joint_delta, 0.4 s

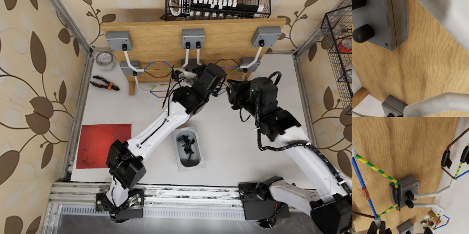R joints 19 76 60 -15 0 101, 393 -164 242, 80 29 -53, -56 2 -83, 27. L joints -48 120 113 -28 -24 -113, 458 -82 259, 82 -27 -51, 52 -3 86, 10. Camera 66 55 886, 32 -1 -95, -6 -100 -1

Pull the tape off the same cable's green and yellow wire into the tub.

R494529519533483487501 L501504501510513501490
